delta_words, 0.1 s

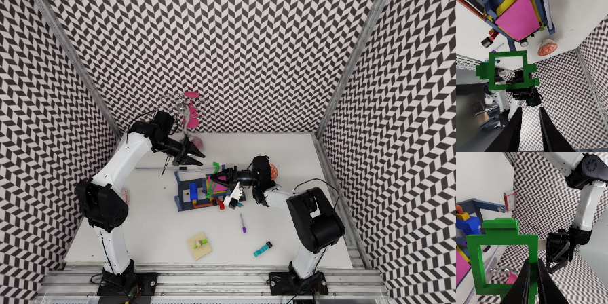R -57 674 423, -100 3 4, -3 -98 -19, 12. L -108 621 471, 84 53 -8, 25 -26 93, 26. Camera 880, -1 77 63, 100 1 0

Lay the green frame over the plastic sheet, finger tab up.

R left 3 up 9 near 18 tipaway 4 ccw 3 tipleft 1 close 12 L down 3 away 1 tipaway 0 close 1
